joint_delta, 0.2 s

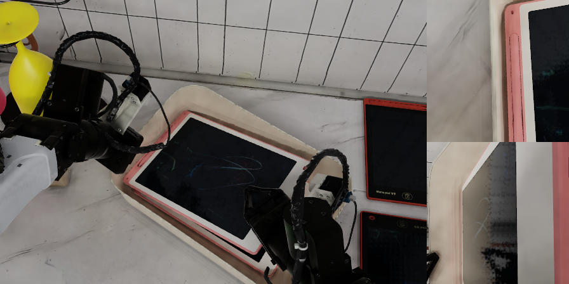R joints 32 112 65 16 0 74, 452 -16 89, 72 45 -53, -29 -50 -81, 46. L joints -6 126 100 -32 11 18, 543 211 76, 50 -27 -82, -48 -88 -1, 3. Camera 160 24 766, 50 6 -86, 13 -99 1

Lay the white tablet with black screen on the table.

R493474490544496522499 L500500500500500500497
